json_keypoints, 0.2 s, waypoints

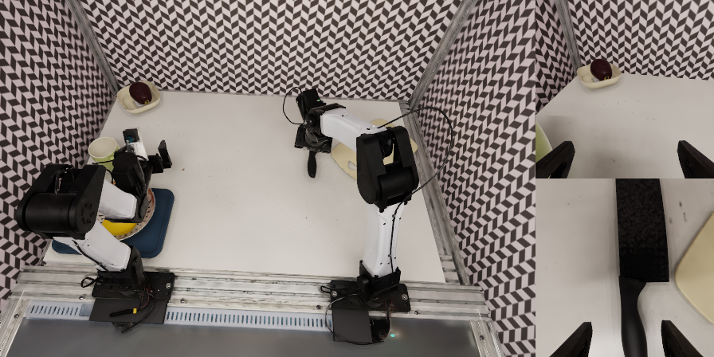R 445 -169 73, 40 -8 -91, -18 -98 1, 58. L 373 333 123, 97 14 -18, 15 -99 3, 88. Camera -193 -28 844, 55 0 -84, 4 -100 3
{"right": {"points": [396.3, -158.9, 181.9, 451.6, -130.5, 72.2, 437.9, -207.0, 73.0]}, "left": {"points": [256.4, 315.8, 144.2, 381.3, 279.0, 124.3, 365.4, 386.0, 121.3]}}

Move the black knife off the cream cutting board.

{"right": {"points": [394.9, -161.6, 157.8, 449.8, -132.1, 48.1, 437.5, -208.9, 48.9]}}
